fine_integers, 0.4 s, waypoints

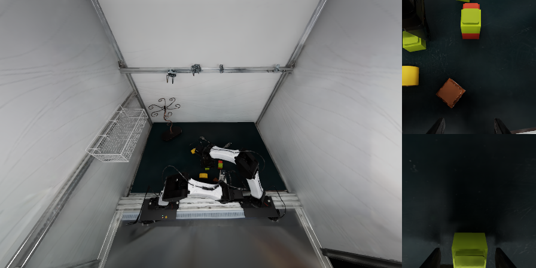R 244 8 25, 0 1 -100, 3 -100 -1, 55. L 102 -77 72, 61 -10 -78, -16 -99 0, 53. Camera -133 65 886, 64 -1 -77, -2 -100 0
24413,756,2462,-31311,-472,16,5539,10180,-7661,7195,29080,-2359,10135,5252

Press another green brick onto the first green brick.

24197,542,1848,-31349,-500,55,5230,10205,-7668,7223,29087,-2352,10140,5364
